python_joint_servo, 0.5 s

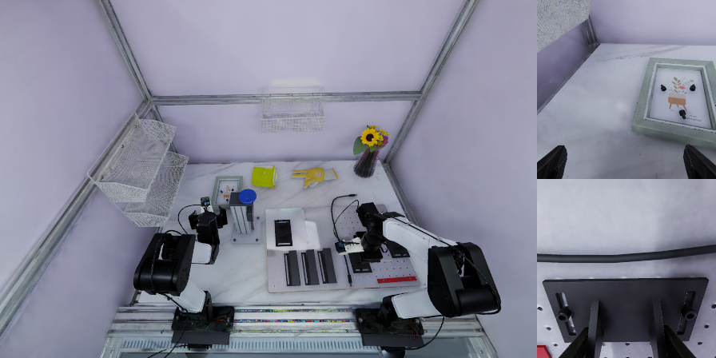R joints 9 84 44 -50 0 -84, 215 -268 41, -1 0 -100, 100 4 -1, 52. L joints -2 91 19 52 -21 0, 375 347 95, 89 32 -33, 29 -95 -12, 95. Camera -117 64 879, 65 3 -76, 2 -100 -3
right.servo_j([0.157, 1.461, 0.772, -0.880, -0.002, -1.457])
right.gripper.move(0.052)
left.servo_j([-0.033, 1.590, 0.328, 0.907, -0.363, 0.000])
left.gripper.move(0.095)

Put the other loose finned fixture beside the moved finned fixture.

right.servo_j([0.230, 1.424, 1.010, -1.154, -0.002, -1.396])
right.gripper.move(0.043)
